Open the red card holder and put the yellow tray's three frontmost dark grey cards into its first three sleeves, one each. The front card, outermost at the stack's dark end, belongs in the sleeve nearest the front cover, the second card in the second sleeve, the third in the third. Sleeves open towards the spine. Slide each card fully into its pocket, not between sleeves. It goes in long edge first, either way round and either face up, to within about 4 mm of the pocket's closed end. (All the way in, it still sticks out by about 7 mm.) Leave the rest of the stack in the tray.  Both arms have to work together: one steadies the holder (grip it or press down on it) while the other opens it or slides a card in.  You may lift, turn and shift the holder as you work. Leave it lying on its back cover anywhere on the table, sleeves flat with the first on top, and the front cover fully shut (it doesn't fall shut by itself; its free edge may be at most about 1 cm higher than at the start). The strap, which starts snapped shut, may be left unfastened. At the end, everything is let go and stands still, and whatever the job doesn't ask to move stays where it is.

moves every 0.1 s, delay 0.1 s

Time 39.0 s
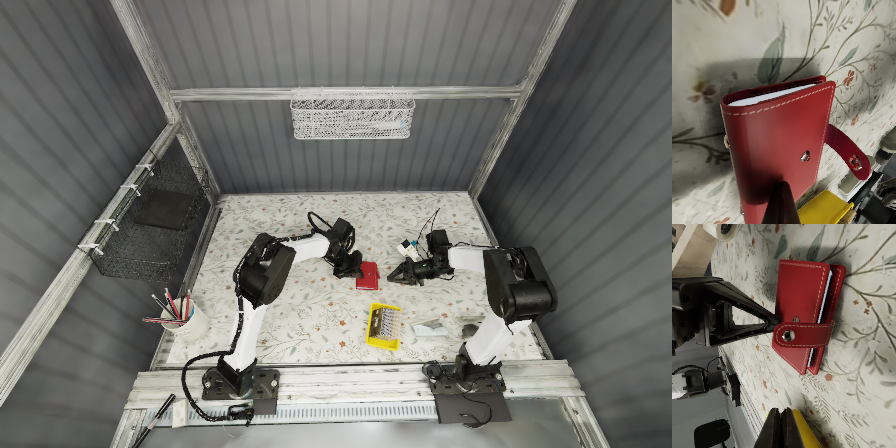C550 R536702364416555503555584500000 L512711372558581493582442500000

R499517500494505496500 L468464505504502504500
R499517501497503495500 L471465505504503503500
R495518502499502495500 L471465505504502503500
R492520502499502495500 L474467505503502502500
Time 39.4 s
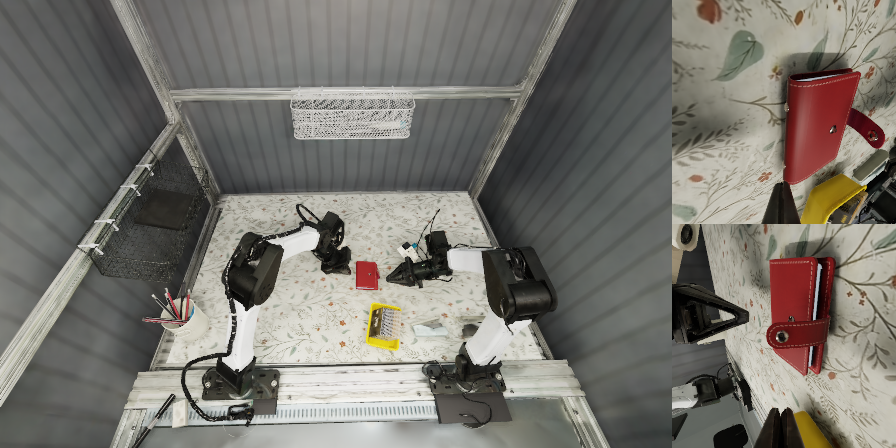C550 R535702364416554503554584496000 L503707373552585493585448499000

R492522502499502494500 L477468503503502502500
R494523503499502494500 L481469504503502501500
R498523505499503493500 L487471504504502500500
R498525505499503493500 L494474503504502498500
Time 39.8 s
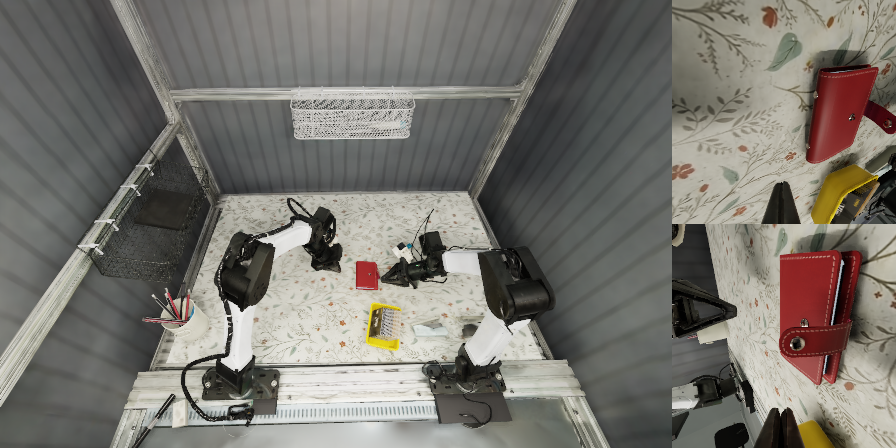C550 R530702364415553503552585497000 L496704373546588492588453498000

R498527504498503492500 L499476503504502496500
R498529503498503492500 L502477504503501495500
R499529503499503492500 L503477505503501495500
R499529504499503491500 L503477505503501495500
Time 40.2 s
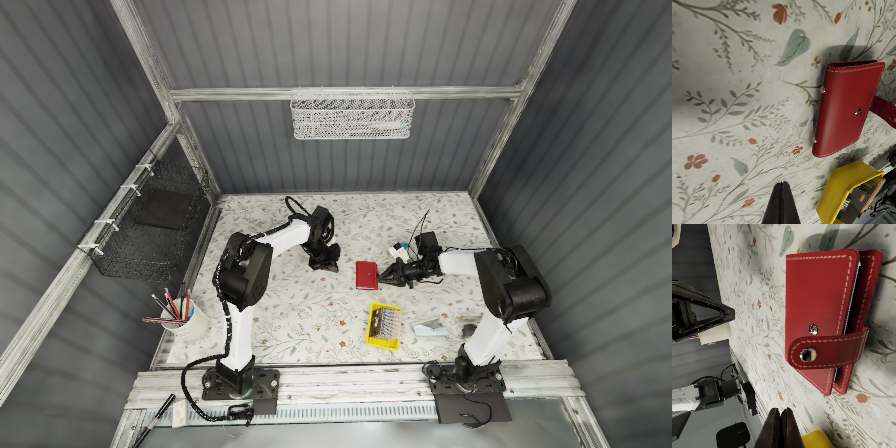C550 R527703363414552502552586497000 L495704372545589492589455497000

R499528505499503491500 L504477506504501495500
R501527506500504491500 L504478506504500495500
R504526506500504492500 L504478506504500495500
R506525506500504492500 L504478506504500495500
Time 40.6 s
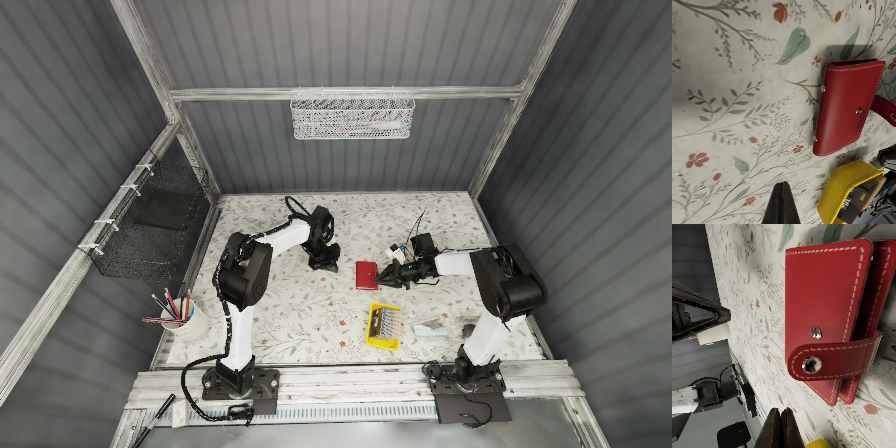C550 R525704363415552502552585497000 L494704372545589492589455497000

R507525505500503491500 L504478505503500495500
R507525504499503491500 L504478505503500494500
R507525504499503491500 L504478506503500494500
R507524504499503491500 L504478505503500494500
R507524504500503491500 L504478505503500494500
R507524504500503491500 L505478505503500494500
R507524504500503491500 L505478505503500494500
R507524504500503491500 L505477505503500494500
R507524504500503491500 L505478505503500494500
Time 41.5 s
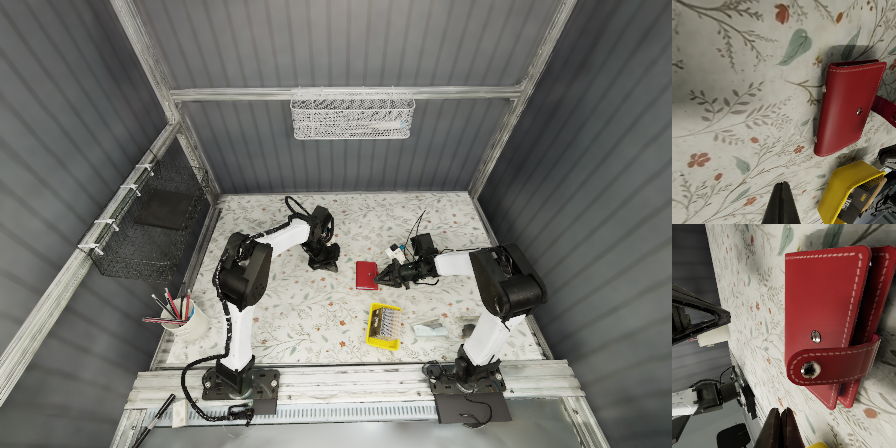C550 R525705364415553502553585496000 L494704372545589492589455497000

R506521503500503492500 L505478505503500494500
R505515503500502494500 L505478505503500494500
R504508503501501496500 L505478505503500494500
R503505503 L505478505503500494500
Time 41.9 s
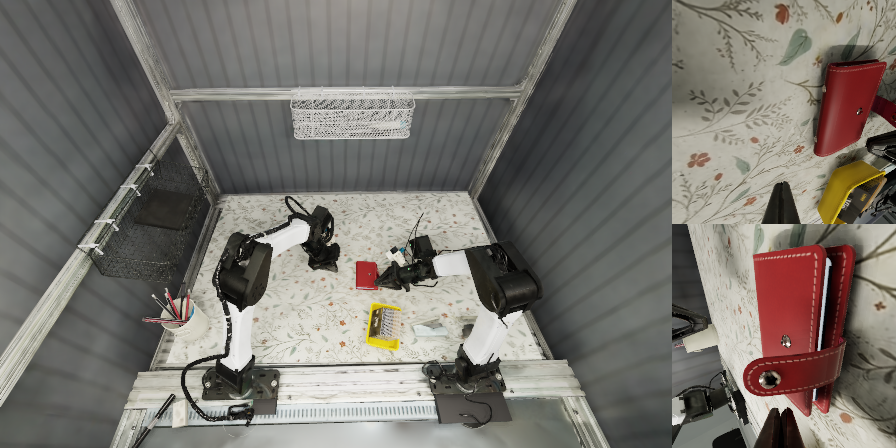C550 R526710364418557503557582494000 L494703373545589492589455497000

R502504503 L505479505503500495500
R502503503 L504483503502501495500
R502503503 L503491500501501497500
R502503503 L502498498
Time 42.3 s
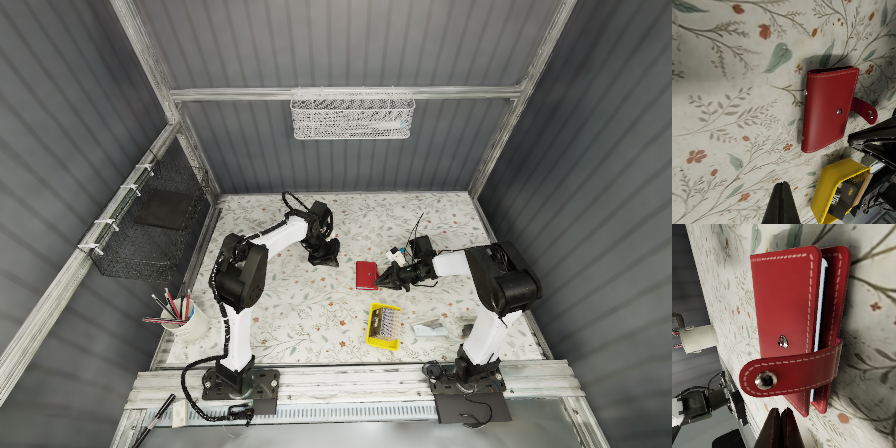C550 R527710364418557503557582494000 L495699374548588495588452496000

R502503503 L502499498
R502503503 L502499498
R502503503 L502499498
R501502502 L502499498
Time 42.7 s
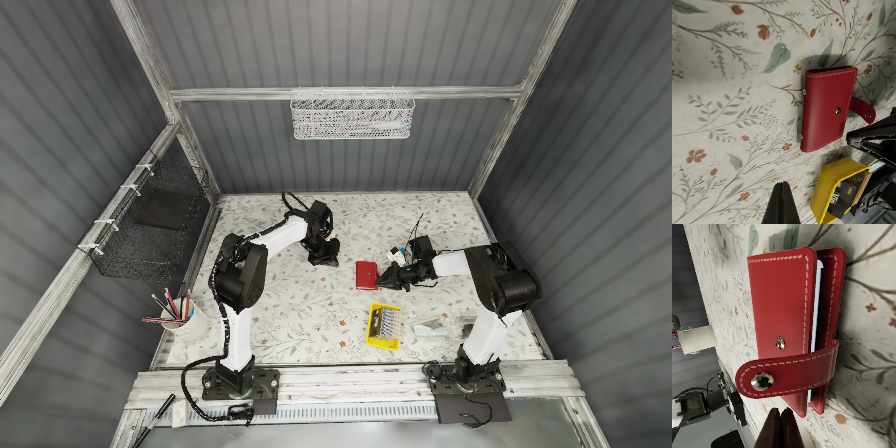C550 R527711364419558503558581494000 L495699374548588495588452496000

R501500502 L502499498
R500499502 L502499498
R500499502 L501500498
R500499502
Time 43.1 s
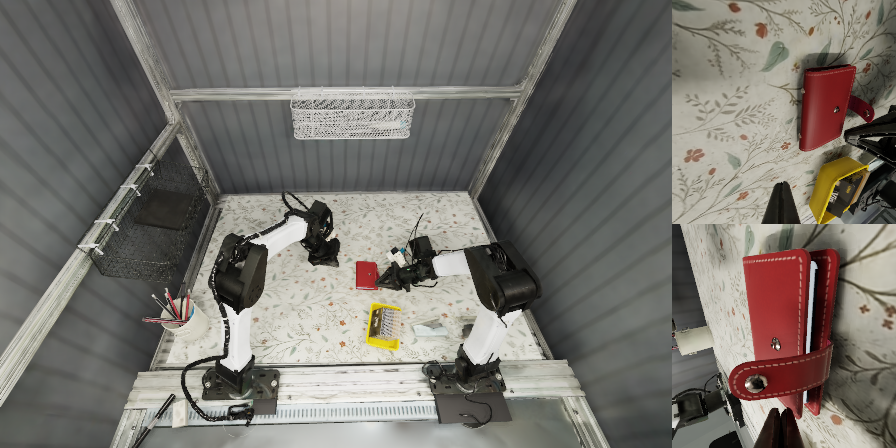C550 R527711364419558503558581494000 L495698374549587495587451495000

hold
R500499502
R504499502 L488495493499500494535
R508500503 L476490486499499488535
R510500503 L470488484499499486520
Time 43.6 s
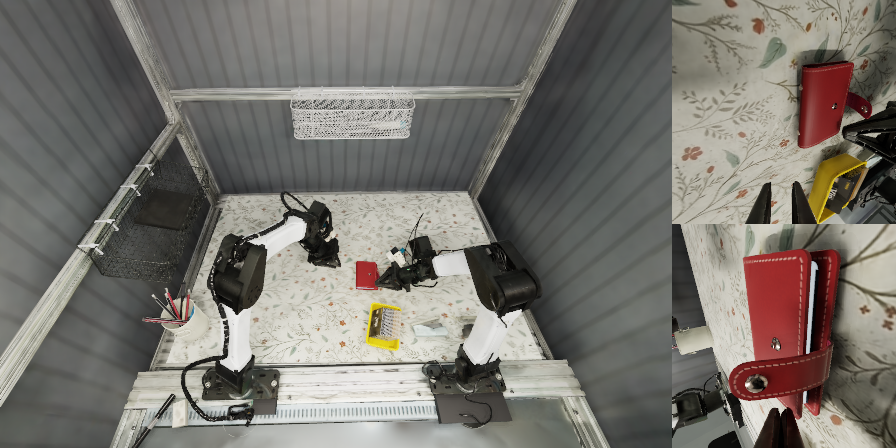C550 R527711364419559503558581496000 L492697372552585493585448497034

R510500503 L473487487500499485536
R508499502500499501500 L482489490501501485535
R506498502 L486493489500502487518
R504498501 L488495490500502488500
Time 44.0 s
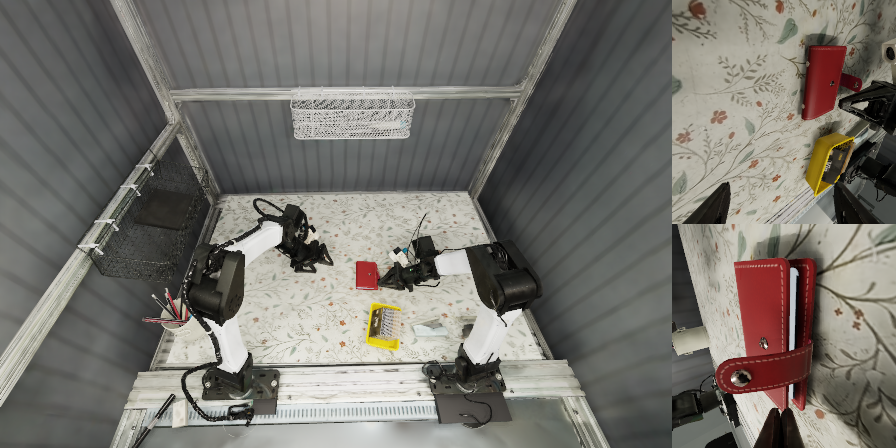C550 R530712365420559504559580496000 L482693368563577495577437500069

R503497501 L490495491500502490500
R502496501499498502500 L494497492500502492500
R502498501499498502500 L499499495500502495500
R503500501499499502500 L502502495499502497500
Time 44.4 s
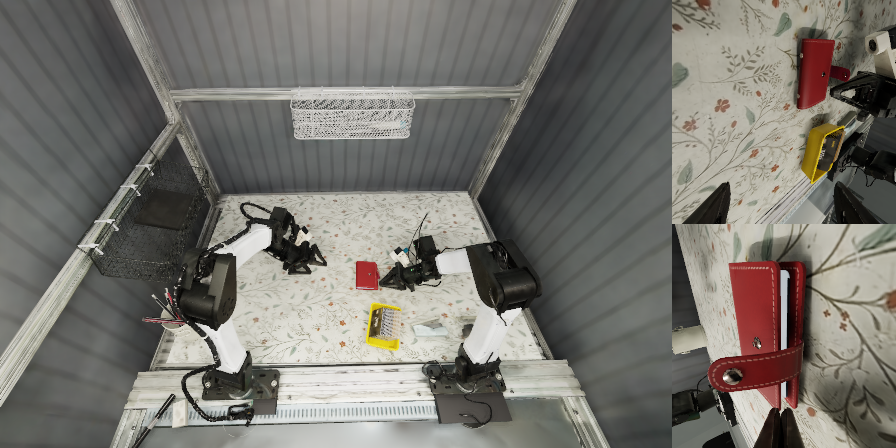C550 R531713365420560503560580497000 L479690367569572496572431498069

R502503500498499503500 L502503496
R500504500498499503500 L501504496
R499501500499499503500 L501504497
R498499502500499503500 L501504497
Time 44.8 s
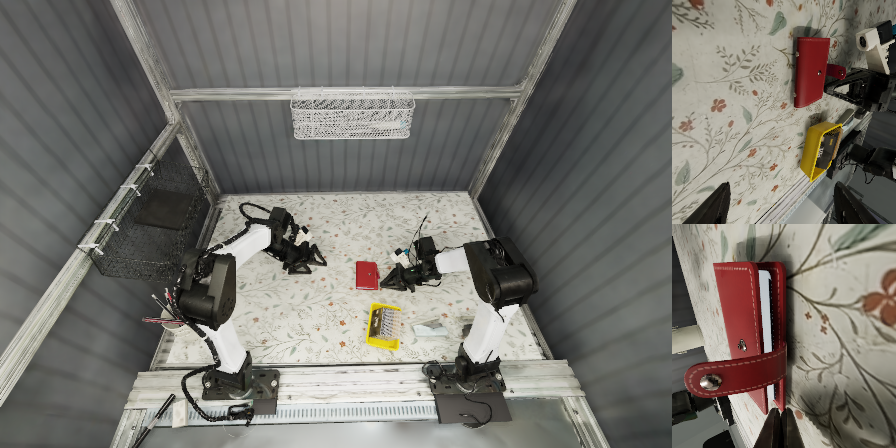C550 R532716365421561502561579495000 L480690366569572496572430497069

R497499503501500503500 L501504497
R497499503501500503500 L501504497
R498498502501500503500 L501504497
R499497501500500503500 L500504497
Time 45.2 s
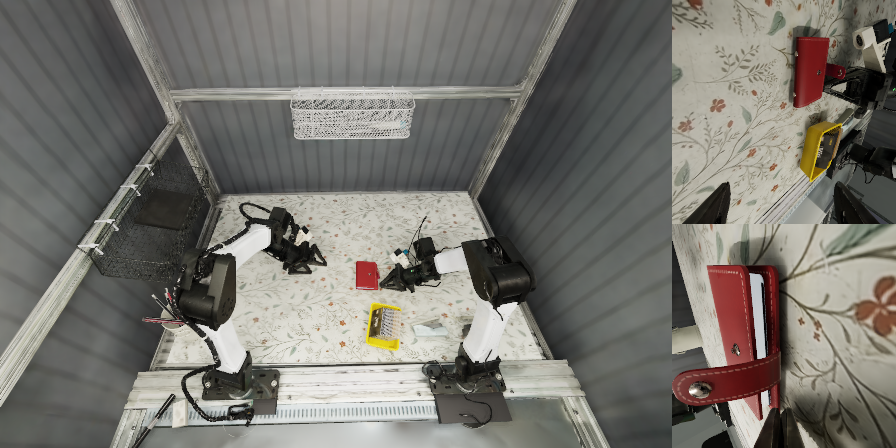C550 R532716366420560503560580497000 L480690366570571496571430497069

R499497500499500503500 L500505497
R499497499499500503500 L500505498
R498497498499500503500 L500504498
R498497499499500503500 L500504499
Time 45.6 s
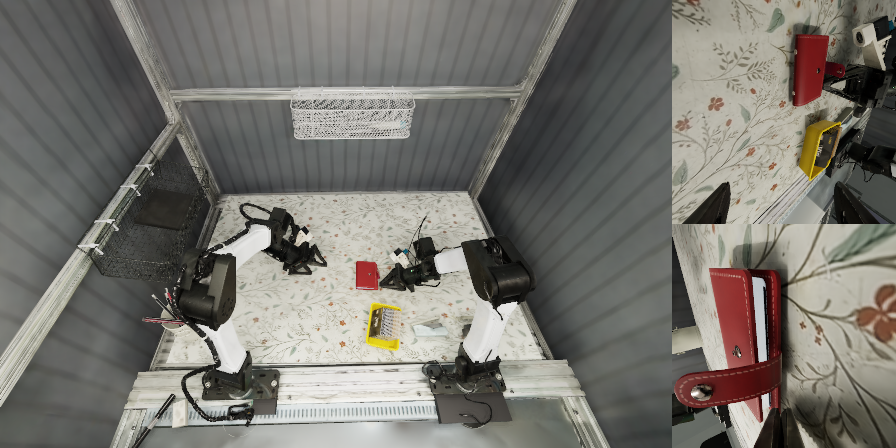C550 R532716366420560503560580497000 L480690366570571495571430498069

R499497498498500503500 L500504499
R499497498498500503500 L500504499
R499497497498500503500 L500504499
R499498497498500503500 L500504499
R499498497498500503500 L500504499
R499498497498500503500 L500503499
R498497497498499503500 L500503500
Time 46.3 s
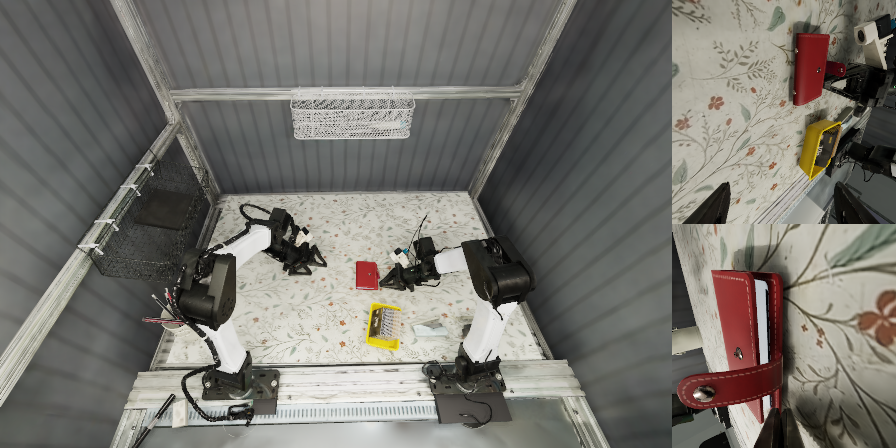C550 R532716366420560504560580497000 L480691366570571495571430498069

R498497497498500503500 L500502500
R499498497498500502500 L500502500
R499498498 L500502500
R499498498 L500502500
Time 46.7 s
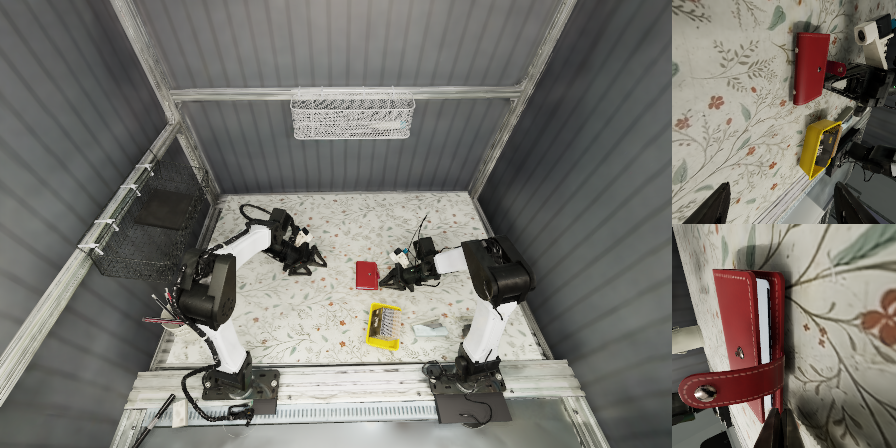C550 R531716366420560503559580497000 L480691366570571495571430498069

R499498498 L500502500
R499498498 L500502500
R500498498 L500502500
R500498498 L500502500
R500499498 L500502500
R500499498
R500499498
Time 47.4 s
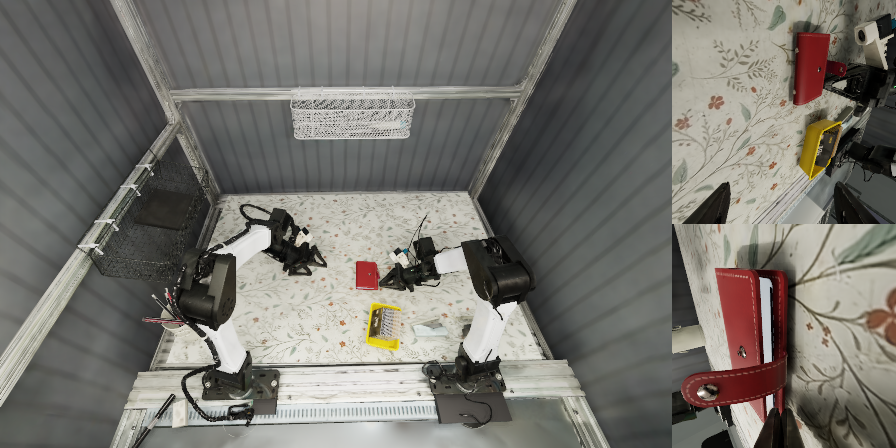C550 R531715366419559503559581497000 L480691366570571495571430498069

hold
hold
R500499498
hold
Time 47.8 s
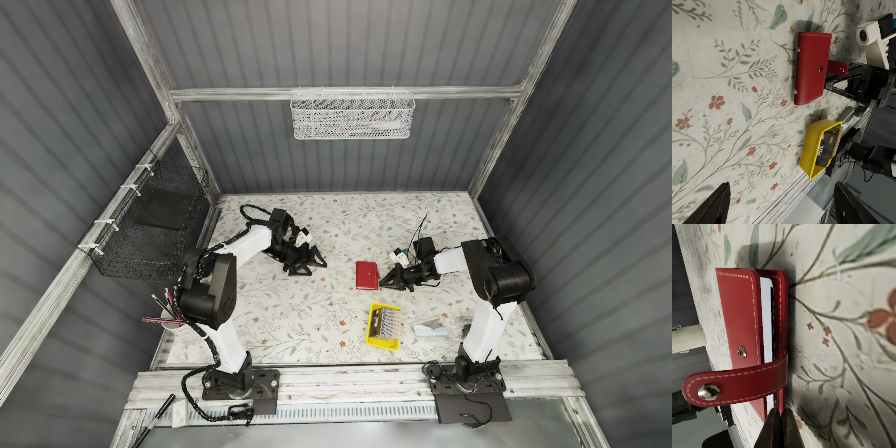C550 R531715366419559503559581497000 L480691365570571494571430498069

R498500499
R495500499
R493501499
R492501501
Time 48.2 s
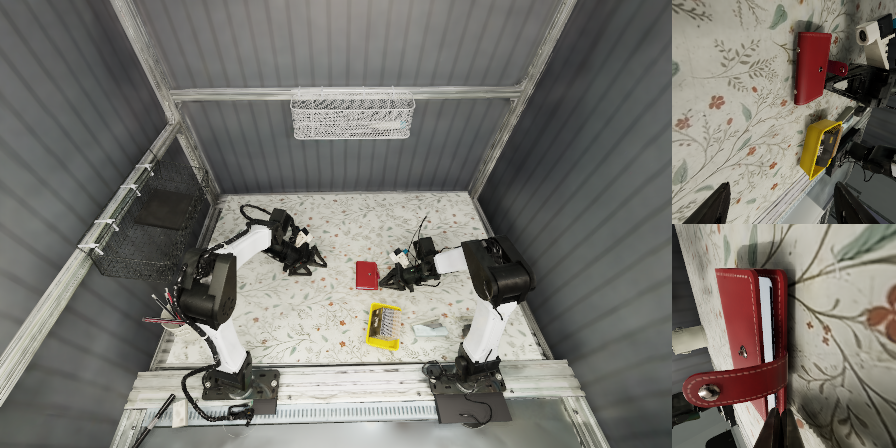C550 R531715366419558503558581495000 L480691365570571494571430498069

R490501501
R490501501
R492499502
R494496502
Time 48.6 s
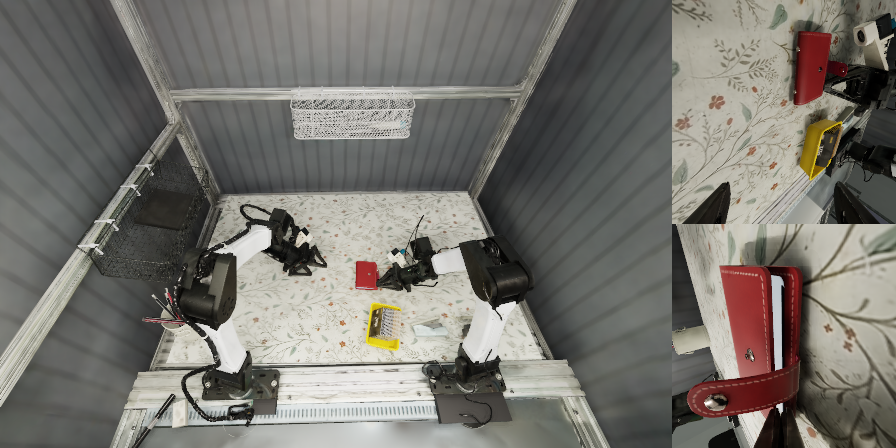C550 R528715365418558502558582495000 L480691365570571494571430498069

R496494503
R496491503
R495488504
R493485504503500499500
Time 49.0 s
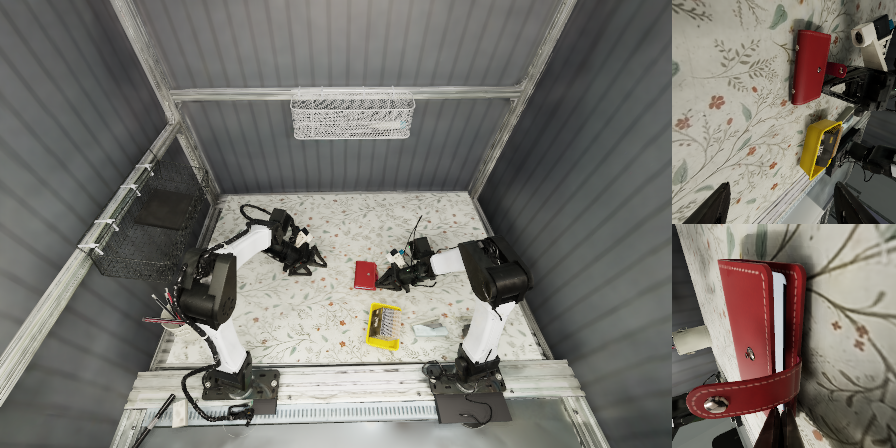C550 R527714364418558501557582493000 L480691365570571494571430498069

R490486506504500499500
R488488508504500499500
R487491509505500499500
R486493510505501499500
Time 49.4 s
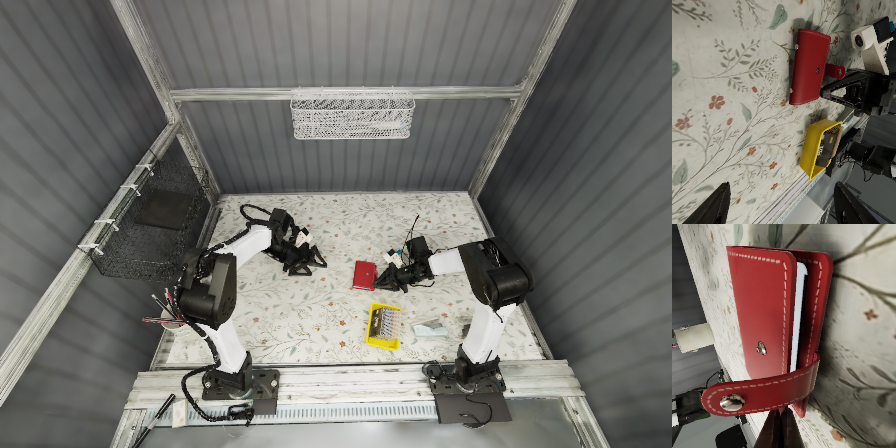C550 R524713363418557499557582492000 L480691365570571494571430498069

R489498512506501498500
R493501513506502498500
R496503513506502498500
R498507512505502498500
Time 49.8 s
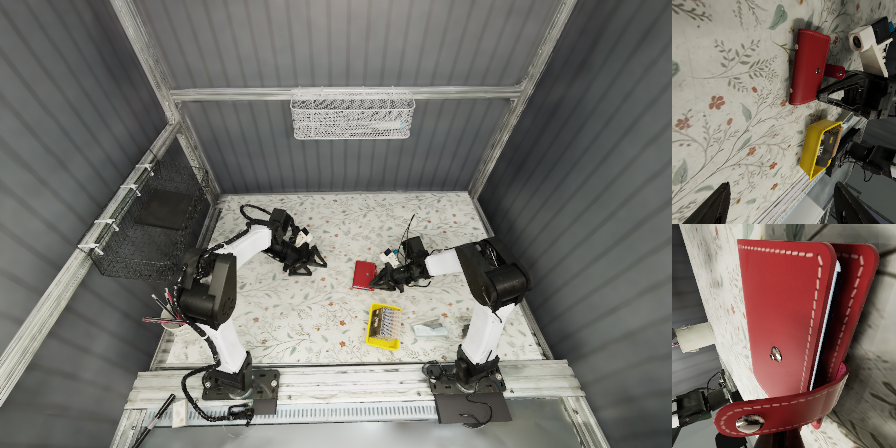C550 R522713364418557500557582493000 L480691366570571494571430498069

R498509509505501498500
R499511508504501498500
R499512507504501497500
R500512506503501496500
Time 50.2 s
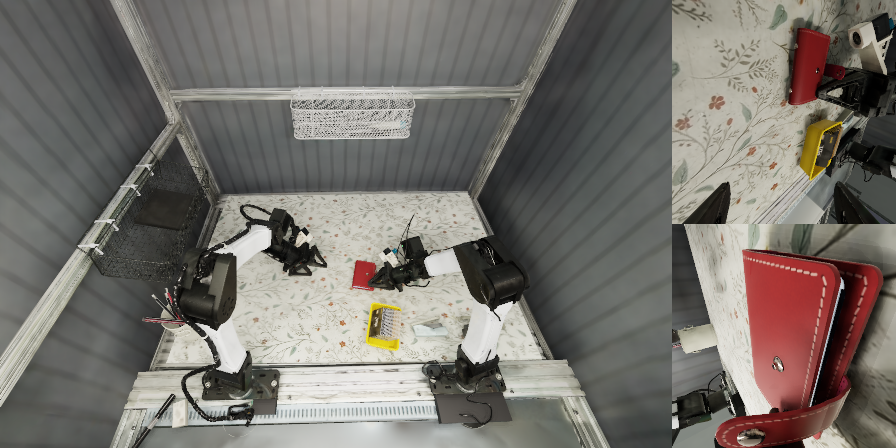C550 R521713365416555500555583495000 L480691366570571494571430498069

R502512505502502495500
R502512505502502495500
R502512505502502495500
R502512505502502495500
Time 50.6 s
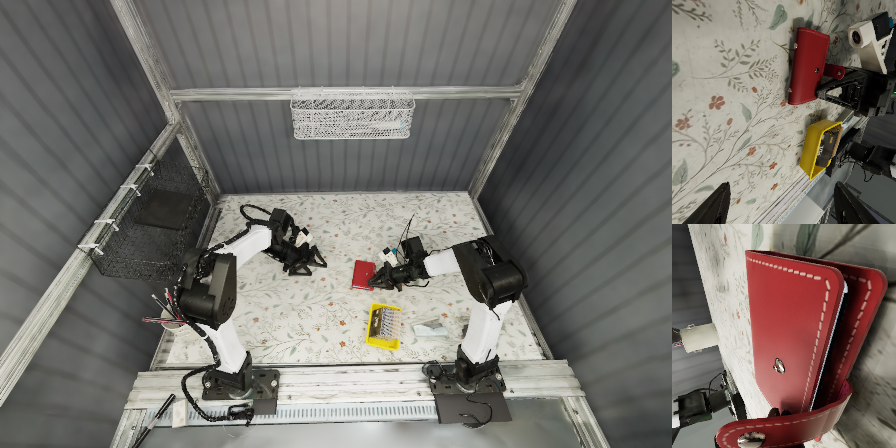C550 R521713365416554500554584495000 L480691366570571494571430498069

R503512504502502495500
R503512504502502494500
R503512504502502494500
R503512504502502494500
R503512504502502494500
R503512504502502494500
R503509503502505494500 L510511502500502500495
R503506502502507494500 L520522503500504500495
R503503501502509495500 L527529504500505500490
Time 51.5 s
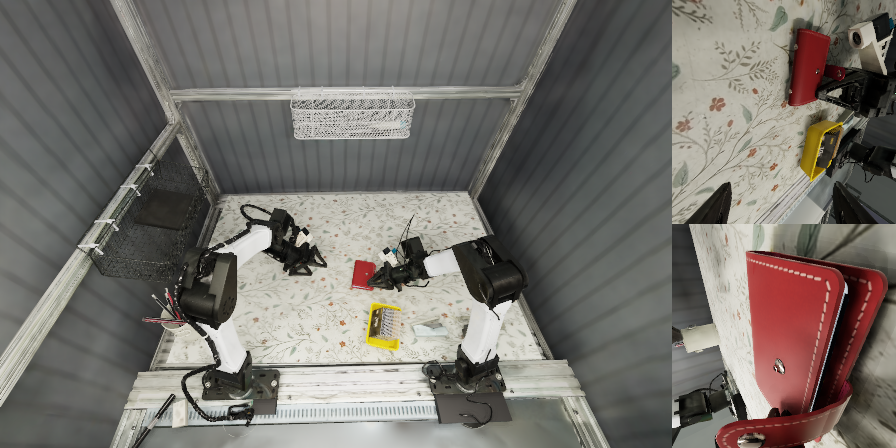C550 R521713365416554502554584495000 L481694366570571494571430498065

R503500500501510494500 L532531503501506500490
R504498500500511494500 L533529506502505499490
R505496499499511495500 L531527508503504499490
R511496499500509497500 L530526509503504499490
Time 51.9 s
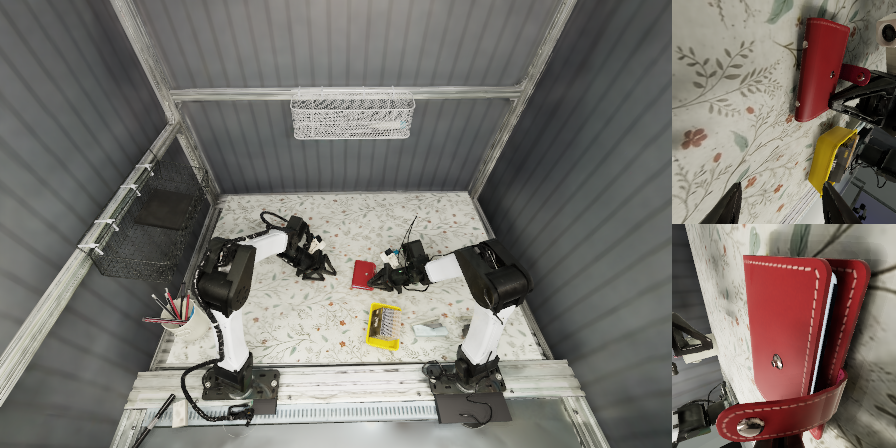C550 R521713364418557509556582490000 L490705366569571487571430494050

R514496501501506498500 L528522509503504499490
R513496503502504498500 L523513510504503499490
R515496503503502498500 L521507511504502499490
R517496501503501498500 L520503510504501499490
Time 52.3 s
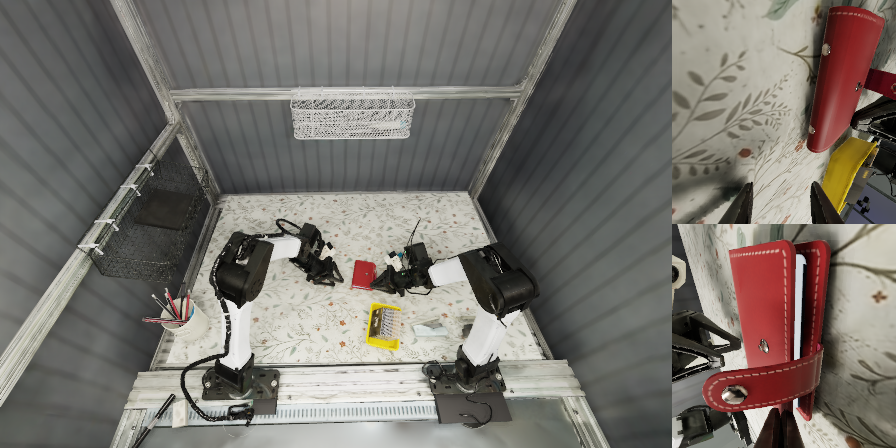C550 R524713363419558510557581487000 L497713366569571484571430492035

R515496501503501499500 L516501509504500499490
R510498500504500499500 L515502506503500500490
R505498501505499500500 L514501505503499500490
R503497502505498500500 L513502504503499500490
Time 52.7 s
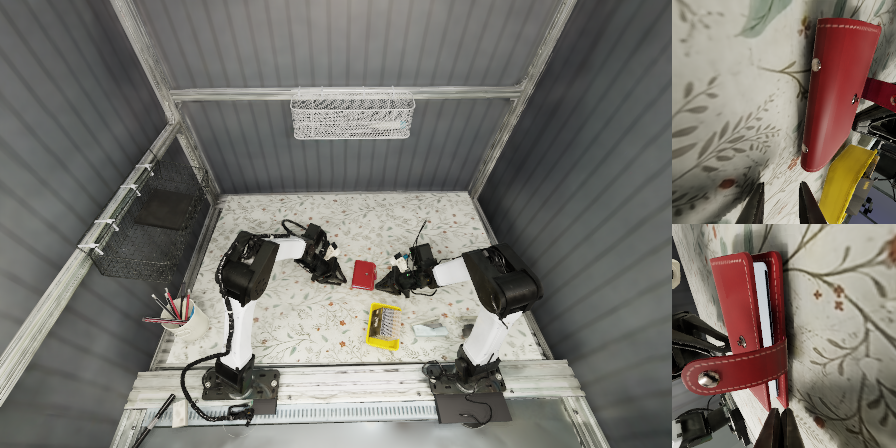C550 R528715362420560511558580484000 L500715366569570484570429491019

R502498504506499501500 L513502504502500501490
R502500504505499501500 L511504503502500501492
R501502503505499501500 L510505503502499502494
R500502504505498501500 L508501505503499501495
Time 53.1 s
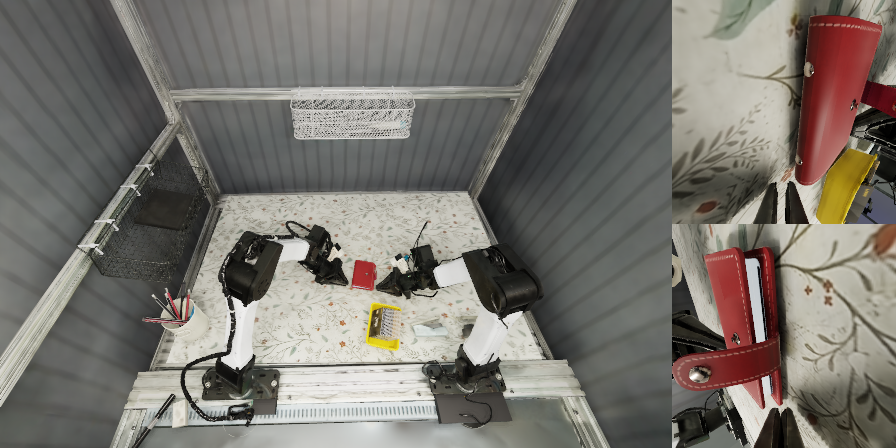C550 R528716362421560511558580485000 L503716366570570484570429491003

R498501504505498501500 L506500506503499501500
R497500505505499501500 L503500505502499502500
R497499505505499501500 L503500505
R498498505504499501500 L502500504
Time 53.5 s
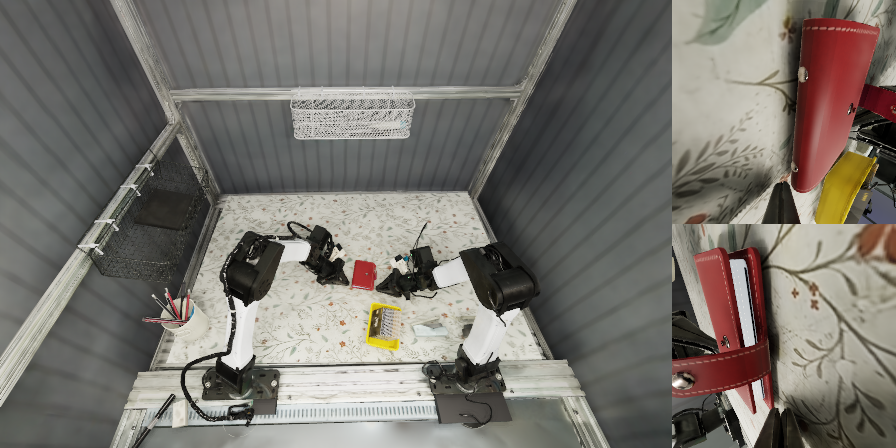C550 R528717363420559512558580486000 L504716366570570484569428491000

R499498505504499501500 L502500505
R499497504503499501500 L502500505502500502500
R499496504504499501500 L502500504502500502500
R499496504504499501500 L503500505502500502500
R499496504504499501500 L503499505503500502500
R499496504504499501500 L503499505503500502500
R499497504504499501500 L503499505503500502500
R499497504503499501500 L503499505503500502500
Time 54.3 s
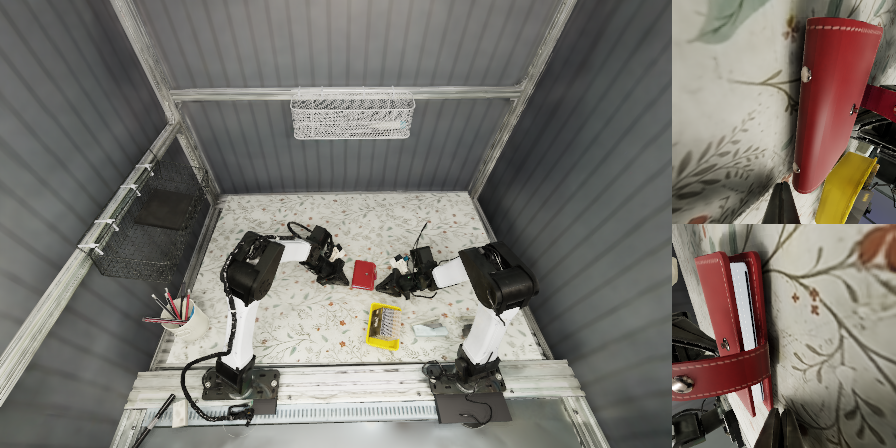C550 R528717363420559512558581487000 L504716366570570484569429491000

R499497503 L502499505503500502500
R499498502 L502499504
R498498502 L501499504
R498498501 L501500503
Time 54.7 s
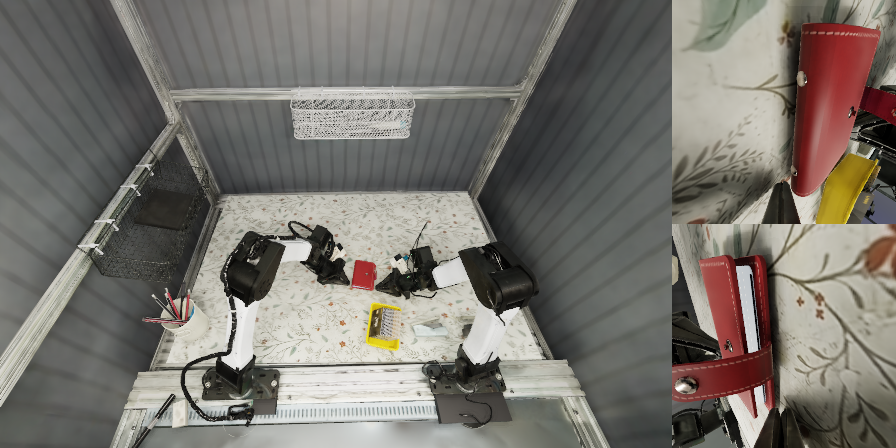C550 R528717363420559512558581487000 L504716367569571485570429490000

R499498502 L501499503
R499498502 L501499503
R499498502 L501499503
R499498502 L501499503
R499498502 L501499503
R499498502 L501500502
R499498502
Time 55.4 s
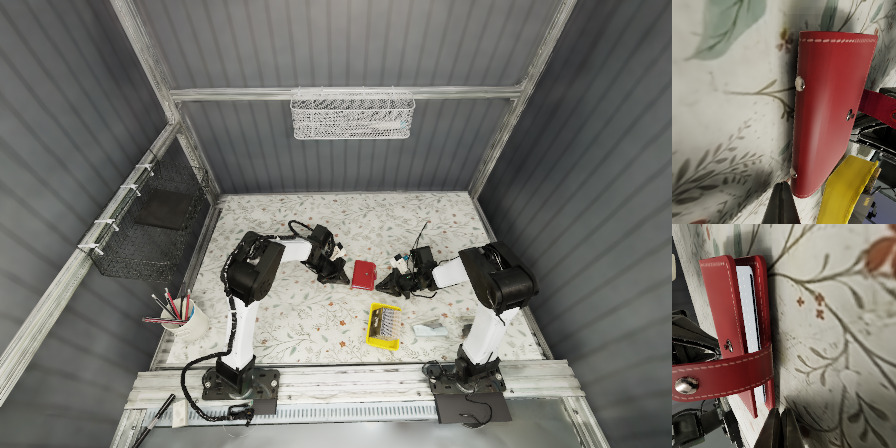C550 R528717363420559512558581487000 L505716367569571486570430489000

R499498502
R499498502
R498498502
R499498502
R499498502
R498496502 L502500500
R497495503 L503500501
R497493504 L505500501
R497492505 L505499502
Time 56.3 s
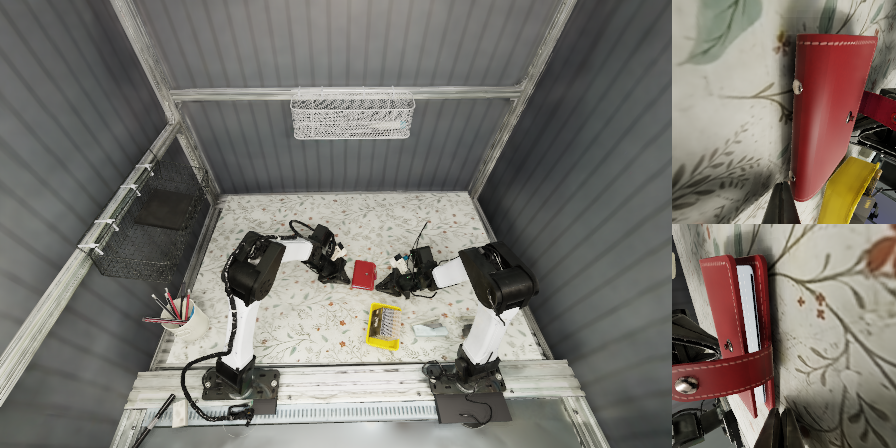C550 R528717363420559512558581487000 L505716367569571486571430489000

R497492505 L503500501
R497492504
R498493504
R498493503
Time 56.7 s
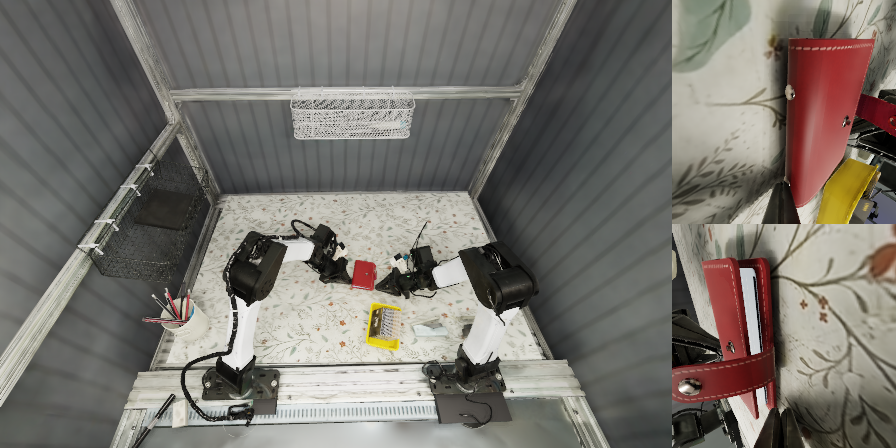C550 R528717363420559512558581487000 L506716368568571486571430489000

R498493504
R498493504
R498493504
R497493504
R497493504
R498493503
R498494502
R498494502
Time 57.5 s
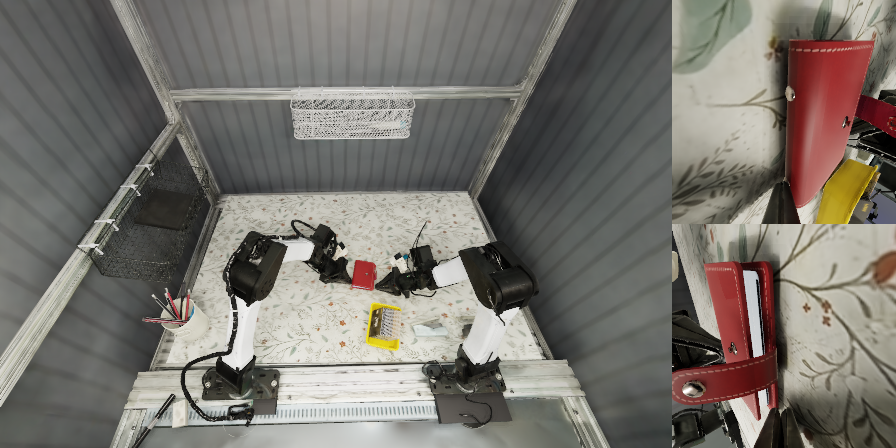C550 R528716364420559512558581487000 L506716368569571486571430489000

R498494502
R498494502
R498494502
R498494502
R498494502
R498494502
R499496502
R499498501
hold
